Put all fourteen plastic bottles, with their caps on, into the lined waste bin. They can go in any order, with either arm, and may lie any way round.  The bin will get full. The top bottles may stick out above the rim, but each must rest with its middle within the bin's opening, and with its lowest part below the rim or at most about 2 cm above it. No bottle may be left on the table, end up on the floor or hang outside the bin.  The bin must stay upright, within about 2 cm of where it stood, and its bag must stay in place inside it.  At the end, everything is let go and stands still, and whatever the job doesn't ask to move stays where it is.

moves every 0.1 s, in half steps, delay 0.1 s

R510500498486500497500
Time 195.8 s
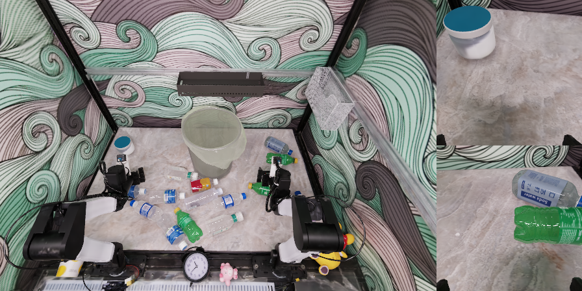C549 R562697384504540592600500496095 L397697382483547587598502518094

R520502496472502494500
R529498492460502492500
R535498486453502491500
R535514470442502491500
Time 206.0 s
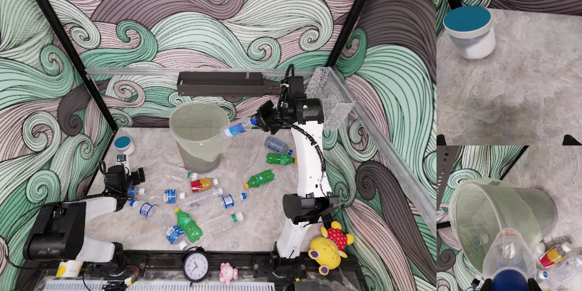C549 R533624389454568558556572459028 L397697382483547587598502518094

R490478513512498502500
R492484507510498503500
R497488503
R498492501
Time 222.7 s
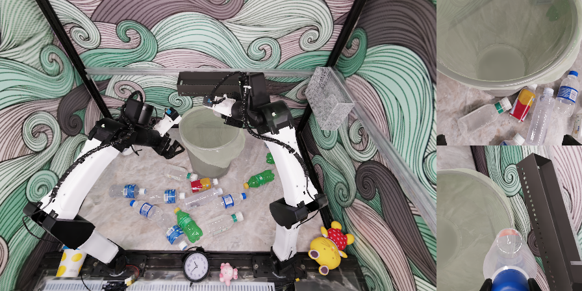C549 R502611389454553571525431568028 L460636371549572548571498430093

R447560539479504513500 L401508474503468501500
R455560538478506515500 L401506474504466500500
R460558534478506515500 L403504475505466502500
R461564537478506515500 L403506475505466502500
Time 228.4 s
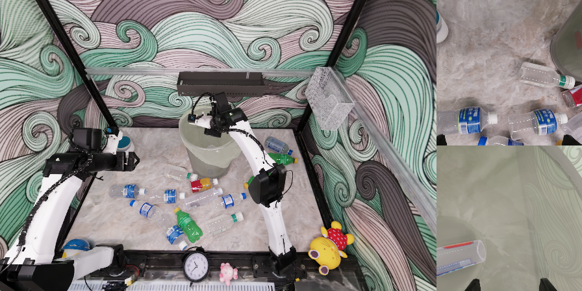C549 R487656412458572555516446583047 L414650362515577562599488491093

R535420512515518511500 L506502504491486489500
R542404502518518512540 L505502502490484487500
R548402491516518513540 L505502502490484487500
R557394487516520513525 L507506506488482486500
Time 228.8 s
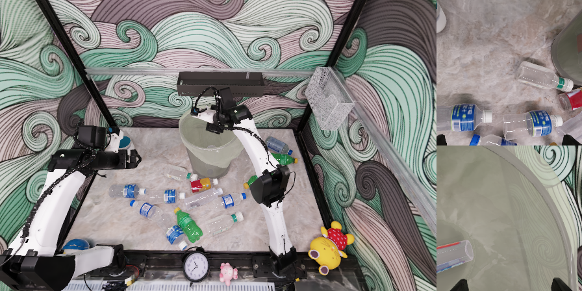C549 R490647414458567561523443579076 L415652364515579559599483498093

R552414490513518510505 L508502503489486489500
R558426489512516508500 L509502505488484487500
R567436485509516505500 L509502505488482487500
R581432482509516505500 L509506507486480486500
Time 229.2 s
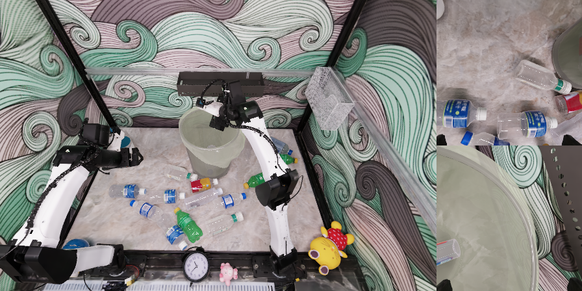C549 R497635413458561568530439573091 L415655365515582556597478505093

R566444486506514504500 L508504503489484489500
R568458481503512501500 L508508503486480486500
R573470477497508499500 L509512507483476485500
R582472473497508497500 L511516511480474482500
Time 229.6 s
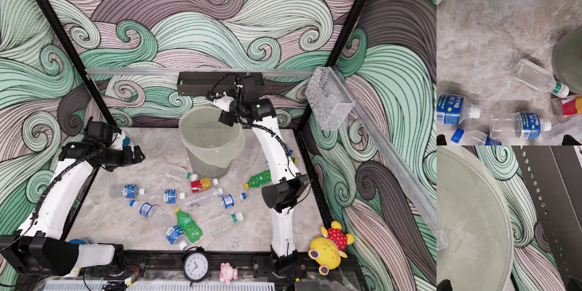C549 R507627412462557573535436569091 L416658367515584552595474514093

R596476470495508493500 L512522513477472481500
R596480465494506491500 L511522511476470479500
R589486464494504490500 L513518510479470480500
R586504467490502487500 L515518509478470479500
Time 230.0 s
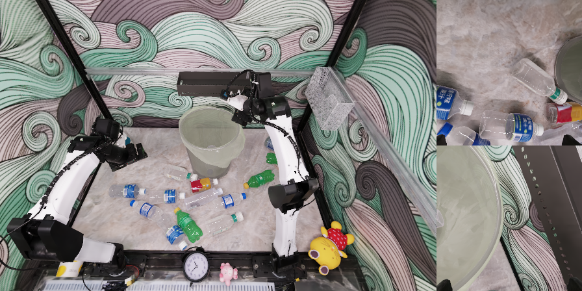C549 R521626410467560573537437569091 L417663371515588544591470529093

R585522470486500486500 L517518510476470479500
R579534472483500485500 L519518510476470479500
R574550476478498483500 L519518510476470478500
R568562476475498482500 L520520507476470478500
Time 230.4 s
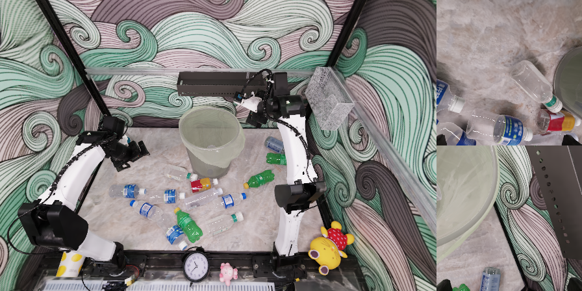C549 R536629407473567569534439572091 L418668374516592537582467546093

R563570481474498483500 L522520506476470478500
R562584488471498482500 L520520507474468478500
R561596490466498481500 L520522507474468478500
R560602495465498482500 L518520508475468480500
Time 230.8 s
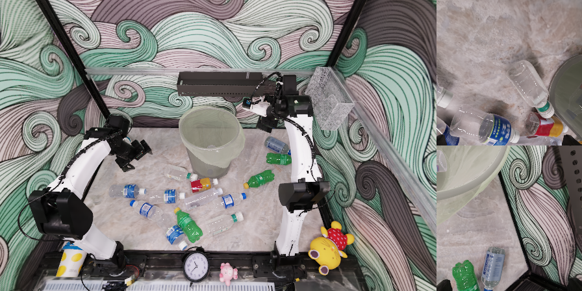C549 R544634405477574564529443576091 L420672377519593531573466559093

R560610495462498481500 L519522505474468478500
R562608494464498480500 L517522506474468478500
R561600490466498479500 L517522506474468478500
R560600488465498478500 L517522506472468479500
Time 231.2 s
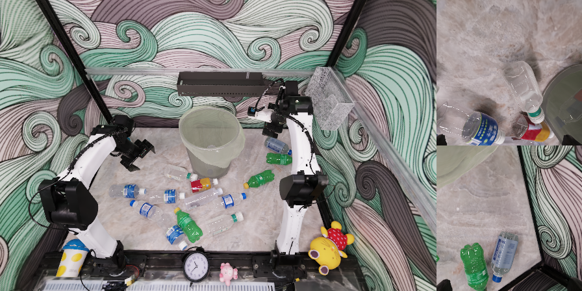C549 R553648406483584552523452585091 L422678380524594524560467573093

R560608488464500476500 L517522506472468479500
R560610488462500477500 L516522507472468479500
R557610485462500475500 L515522505470468480500
R555610486462498475500 L513522505470466480500
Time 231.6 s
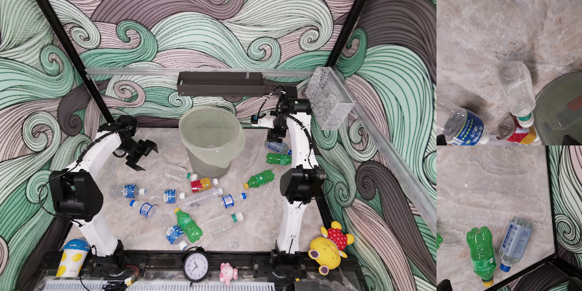C549 R559660406490590542519461590091 L424682383528594518549470582093

R550602484463498474500 L512520504471468482500
R541578483470500480500 L509512496476474484500
R536570481473500481500 L509508494478476488500
R530562479475500482500 L509506494479478487500
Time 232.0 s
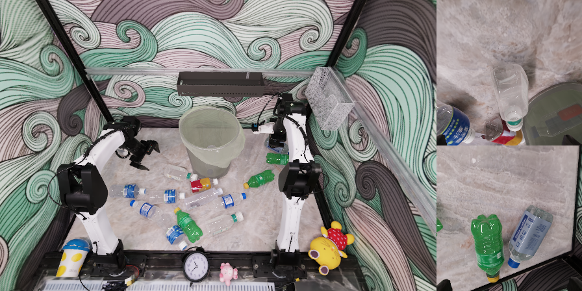C549 R564671407498595531514469594091 L426686386532594514537474589093

R528560480476500484500 L507506495480480489500
R527564480474500485500 L506508493480482489500
R523560482477500486500 L503506492481484490500
R520554481478500488500 L503504492484486492500
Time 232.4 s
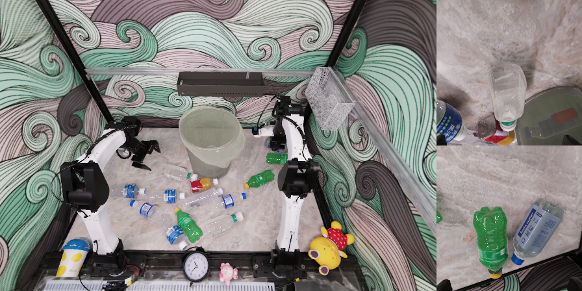C549 R567677407504597525511474596091 L427687387535593512529477593093

R518546480480500489500 L505502491484488492500
R517544482481500490500 L504504490484488492500
R517548482481500490500 L504504490484488492500
R516548481479500491500 L503504490484488492500
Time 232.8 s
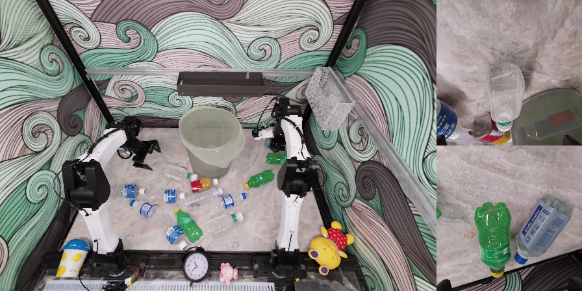C549 R569680407507597523510476597091 L427688387536593511526479594093

R514542481482500492500 L502502488484490493500
R512534482484500493500 L502498488487492495500
R510528481484500493500 L501496487488494496500
R510526481485502495500 L501496487488494496500
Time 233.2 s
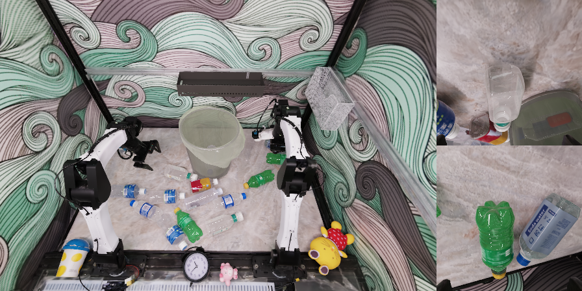C549 R569682407509597521510478597091 L427689388537592510524480595093

R510526481485502495500 L501496487488494496500
R508522482488502496500 L501500487490496496500
R505514485490500497500 L501502487490498497500
R503506490 L501502491495498498500
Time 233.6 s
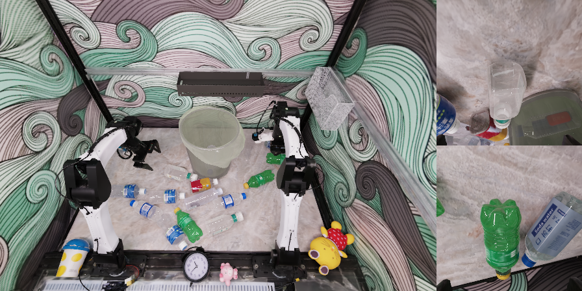C549 R570685405511598516510482598091 L427688387538592507521483596093

R501502493 L500500496
hold
hold
R500494504
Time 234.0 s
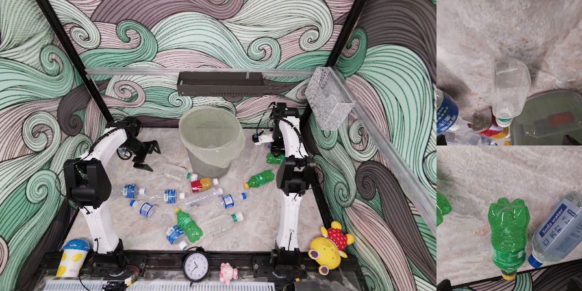C549 R570686404511598514510485598091 L427688386539592506521485597093

R500496504
R499496503
hold
hold
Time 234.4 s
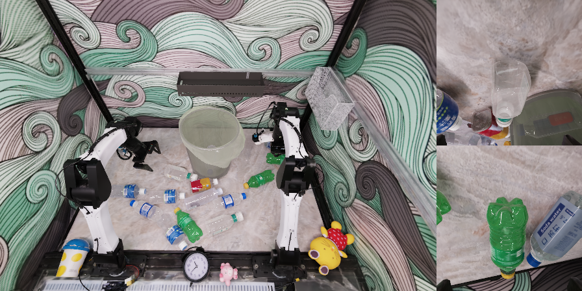C549 R570685404511598514509485598091 L427688386539592506521485597093

R505528507 L519522505500508500500
R510556509 L540544508498514501500
R512578513 L557564511496520502500
R515572522506502500500 L564586508496518502500
R519554531515502500500 L559588506500514500500
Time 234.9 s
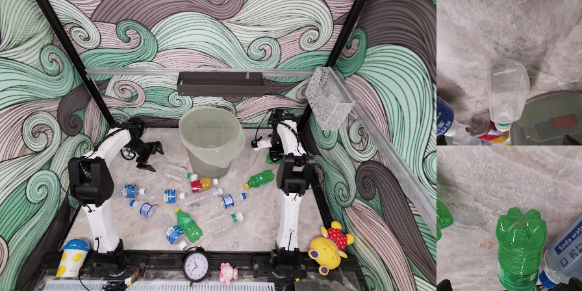C549 R571697403511599508509491599091 L431693387539592504524486596093

R520548533515502500500 L546578507504510500500
R517542526513502499500 L536558513506506500500
R512532525513502499500 L531550518506504500500
R508530520509500501500 L527546513
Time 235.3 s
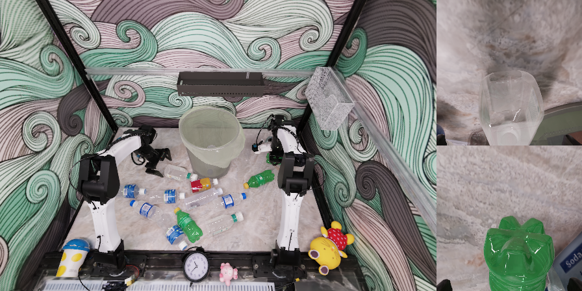C549 R573705405511599511510488599091 L437704387539592502529486595093

R508530514506500500500 L524542505
R509526511 L522538502
R507530508 L520534501
R509530505 L520532501
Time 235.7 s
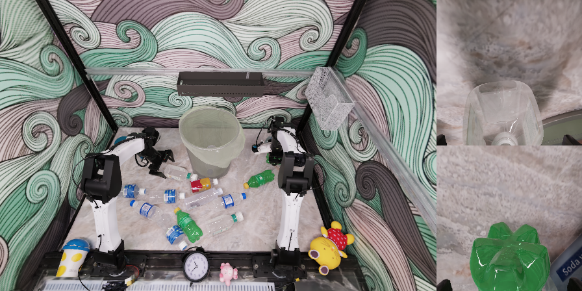C549 R574708407511598514509485598091 L440708389539592503529484594093

R508530503 L519532499
R507528501 L516530498
R507524501500502500494 L516528496498502501494
R505522502500502500494 L513526495498502501494
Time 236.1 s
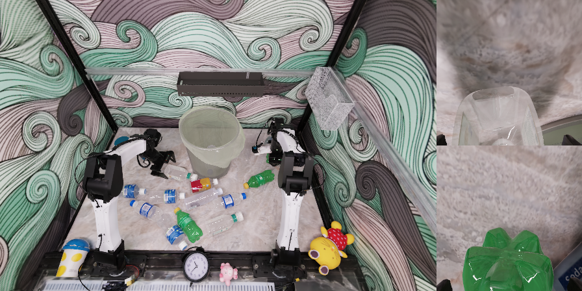C549 R574711408511598514509484598090 L441711389539592504529483594092

R504518500498502501488 L512522493498502501488
R504516498498502501488 L513520495498502501488
R506514498498502501488 L513516495498502501488
R506508498501502502488 L513516495496502502488
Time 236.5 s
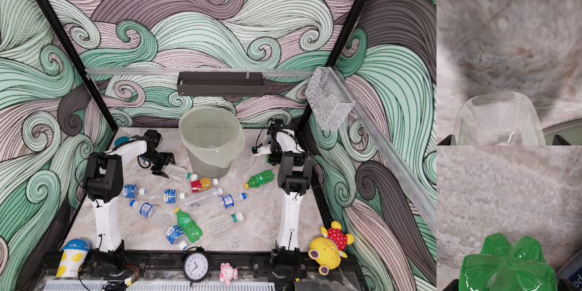C549 R574712408511598514509485598074 L441712389540592505529483594077

R506506500501502502488 L512516493496502502488
R504506498501502502488 L510516494496502502488
R500504500501500502488 L509512494496502502488
R497504499500500500488 L503508497499502503488
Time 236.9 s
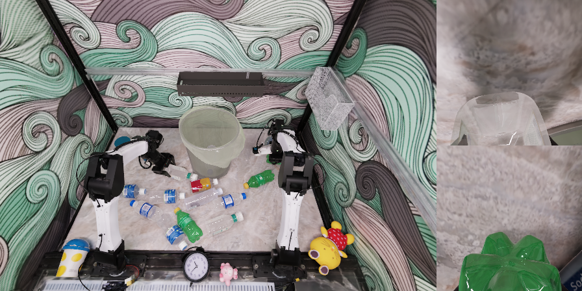C549 R575713408512598514510485598060 L443713389540592503530484594056

R497504499500500500488 L499504498501500502488
R497504499500500500494 L499504498501500502488
R497504499500500500494 L499504498499500503488
R497504499500500500494 L499504498499500503494
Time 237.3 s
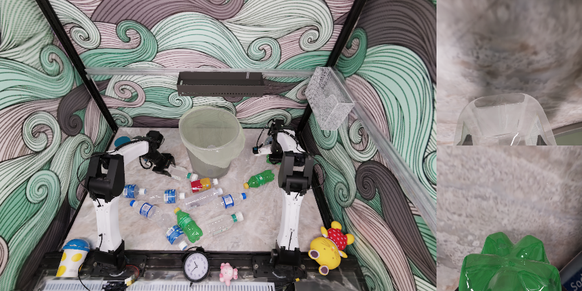C549 R575713408512598514510485598059 L443713389540592503529484594053

R497504499500500500504 L499504498501500502494
L499502498500502500494
L499502498500500500504
hold
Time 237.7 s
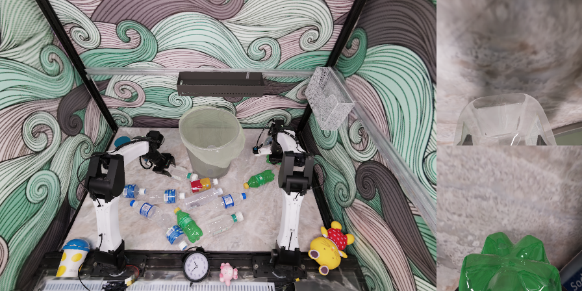C549 R575713408512598515510484598059 L443713389540592503529484594053

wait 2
R495474498501500502500 L497492497
R493444499502502504500 L495482498
R493440499 L495480498
R487414501507506508500 L494472496
R481398501512508513500 L491462495500502500500
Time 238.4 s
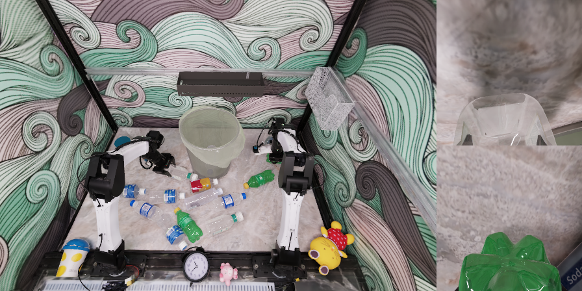C549 R575710408510598514510485598060 L443713389540592503529484594053

R478380498515512515500 L491454495
R481386501515510511500 L490454496
R477372503522512512500 L491444499504504500500
R474368500523514514500 L490434506508504499500
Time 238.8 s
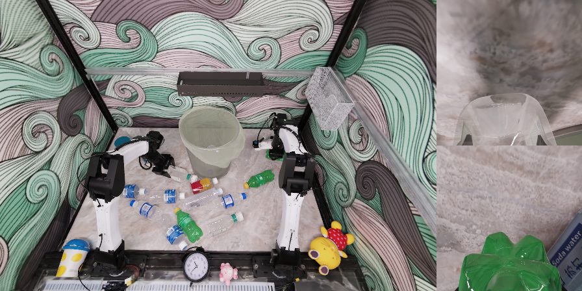C549 R572702409505598517515482597060 L442713386539592500530488595053

R470362499525516518500 L489424509512506497500
R475380502523512514500 L490426513514504497500
R472378501524512516500 L492420512516506496500
R467378498525514518500 L492416512516506496500
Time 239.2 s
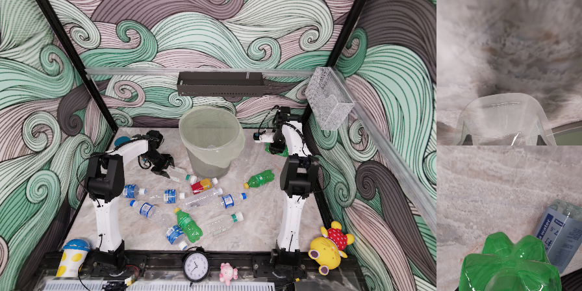C549 R569689409500597525523475594060 L442711385538592498532489594053

R461366499527514519500 L492412512517506495500
R467380498526512515500 L492420512516504496500
R458374498528510515500 L491422510516504496500
R451374496528510517500 L491422510516504496500
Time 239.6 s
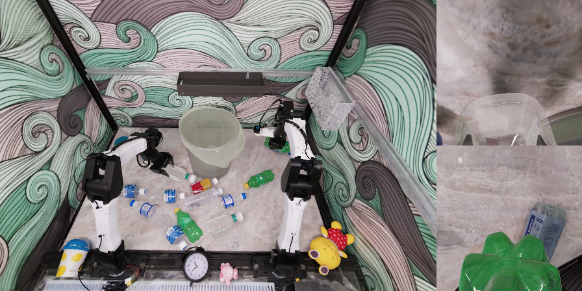C549 R566679410495594533531470590060 L442707385538592498534488593053

R445368499531512518500 L489420511517504495500
R454382499528510515500 L489422511517504495500
R452378498528510517500 L490422513517504493500
R449378497528510517500 L490422513517504493500
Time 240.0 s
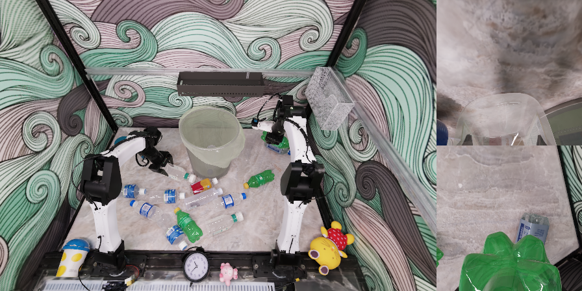C549 R561670410491591540537465586060 L442704384538592498535487593053

R439370495531512518500 L489422511517504493500
R449384493528508515500 L491426510517504493500
R447378491530508516500 L491424510517504493500
R446376494533510517500 L491424510517504493500
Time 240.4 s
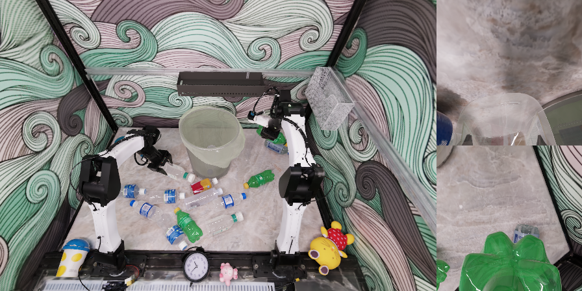C549 R554661410488587547542462582060 L441701383538592499537486592053

R438370495535512518500 L491422510517504493500
R447382498534508514500 L493428509517502493500
R449376497536510513500 L493426509517502493500
R454378499536512513500 L493426509516502491500
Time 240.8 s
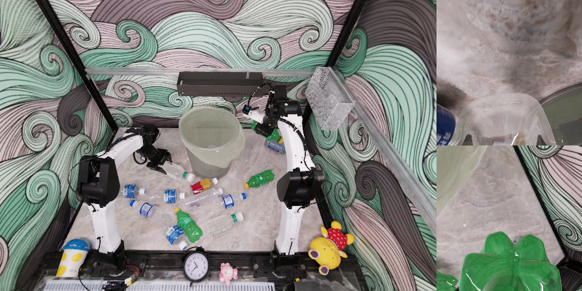C549 R545652410484582554548458577060 L441699383538592500538485591053

R456380498536512513500 L492426507516504491500
R458380498535510512500 L493426509516504491500
R466386497535510512500 L493426509518504491500
R473392498532510511500 L495426509518502491500
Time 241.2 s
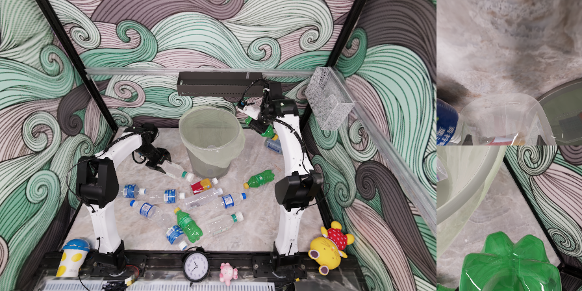C549 R539646410482578560552456573060 L441697383538592499539484591053

R479400496530508509500 L495428509516502491500
R485412495526508506500 L495434509516502491500
R487414495526506506500 L495436509514502492500
R489414494526506506500 L495436509516502491500
